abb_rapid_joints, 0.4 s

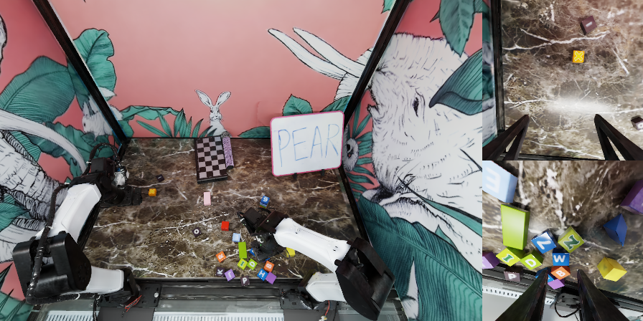R joints 47 76 43 -58 1 23, 131 -162 54, 0 0 -100, 41 -91 0, 43. L joints 14 82 62 -53 2 6, 296 366 127, 28 3 -96, 11 -99 0, 93. Camera -111 -73 895, 62 1 -78, 1 -100 0
T_ROB_R: MoveAbsJ [47.3,75.8,43.4,-58.3,0.5,22.9], vmax, fine, tool0;
T_ROB_R: g_MoveTo 43.4;
T_ROB_L: MoveAbsJ [13.6,81.8,62.2,-53.3,1.7,5.8], vmax, fine, tool0;
T_ROB_L: g_MoveTo 93.0;

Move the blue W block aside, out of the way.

T_ROB_R: MoveAbsJ [47.1,80.3,38.4,-49.3,0.2,22.8], vmax, fine, tool0;
T_ROB_R: g_MoveTo 44.2;
